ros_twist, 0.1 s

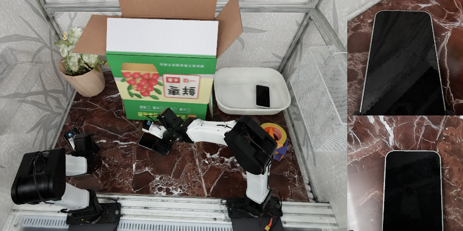R 278 58 55, 22 53 -82, 93 -37 0, 93. L 279 412 13, 59 51 -63, 65 -76 -1, 71. Camera -143 -19 878, 56 1 -83, -3 -100 -3

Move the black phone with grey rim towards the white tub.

right_twist: {linear: {x: 0.019, y: 0.021, z: -0.034}, angular: {x: 0.06, y: -0.01, z: -0.03}}
right_gripper: {position: 0.093}
left_twist: {linear: {x: 0.000, y: 0.000, z: 0.000}, angular: {x: 0.00, y: 0.00, z: 0.00}}
left_gripper: {position: 0.056}
